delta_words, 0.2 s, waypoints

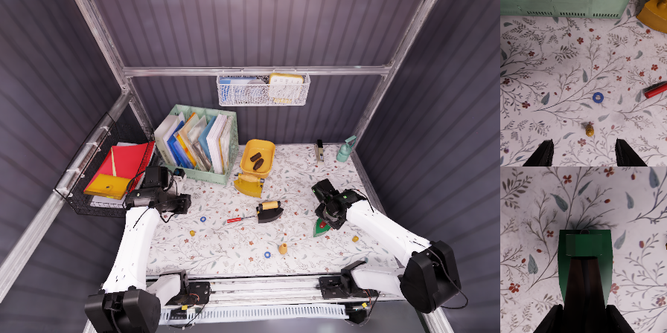R 315 774 361, 22 93 28, 72 3 -69, 33. L -259 680 378, 8 88 46, 98 0 -18, 51. Camera 883, 0 78 63, 100 0 0

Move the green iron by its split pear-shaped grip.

R right 1 down 12 near 5 tipnear 2 ccw 1 tipright 1 close 11 L right 0 tipaway 0 open 1
